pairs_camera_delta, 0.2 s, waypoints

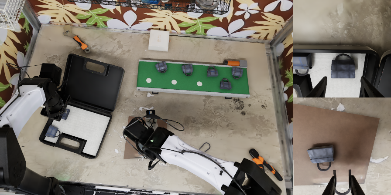R 21 168 814, -1 15 99, 100 -6 2, 26. L -335 53 858, -11 35 93, 28 -89 36, 55. Camera 875, 1 -37 -93

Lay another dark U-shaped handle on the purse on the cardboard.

R: position x=-28 y=-15 z=+8 rotation rx=+2.4 ry=-2.2 rz=-4.0 grip=-10 | L: position x=+1 y=+4 z=+8 grip=-1
